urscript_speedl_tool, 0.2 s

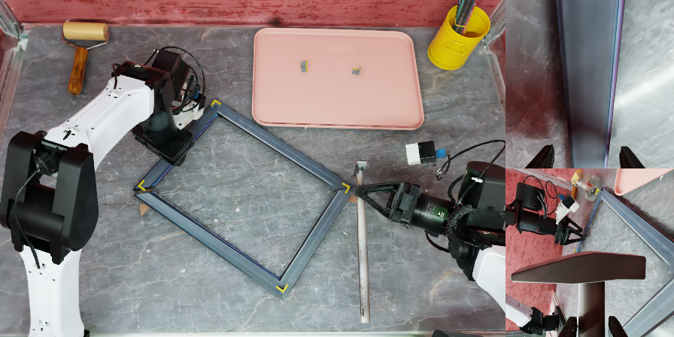R 206 706 263, -84 32 43, 42 89 15, 20. L -159 811 386, 0 100 -1, 81 -1 -59, 48. Camera 836, 1 92 40, 100 -1 0

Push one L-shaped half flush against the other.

speedl(in_tool([0.000, 0.000, 0.000, 0.00, 0.00, 0.00]), a=5) # right
rq_move(255) # right
speedl(in_tool([0.000, 0.000, 0.000, 0.00, 0.00, 0.00]), a=5) # left
rq_move(115) # left
